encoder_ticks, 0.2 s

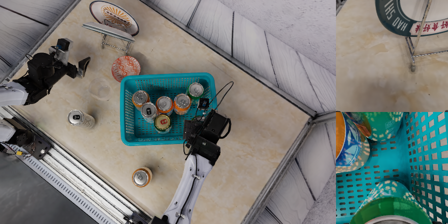R joints 9 108 81 -40 -10 -23, 432 -213 100, 36 23 -91, 54 -84 0, 66. L joints 2 87 24 34 -6 0, 382 336 85, 87 13 -48, 11 -99 -6, 88. Camera 277 -188 960, 15 11 -98, 59 -81 0
2148,3278,2966,1593,1934,1790,66,2067,3037,2321,2430,1976,2049,88

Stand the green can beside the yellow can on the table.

2150,3264,2988,1572,1937,1803,50,2067,3037,2321,2430,1976,2049,88
